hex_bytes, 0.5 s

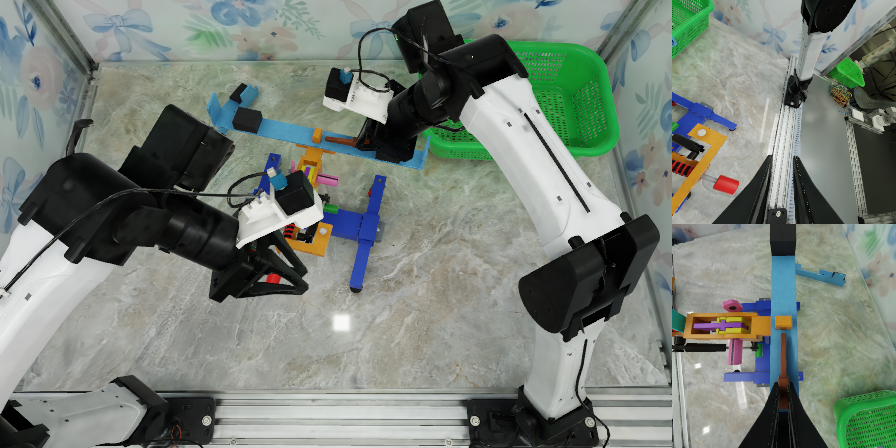R 37 606 395, -54 83 13, 25 1 97, 9. L -51 516 153, 76 62 -21, 10 -43 -90, 23. Camera 844, -1 92 39, 100 1 0

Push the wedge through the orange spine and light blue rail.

81F7F181C7EE7FB80FFFF800800800800800800C10
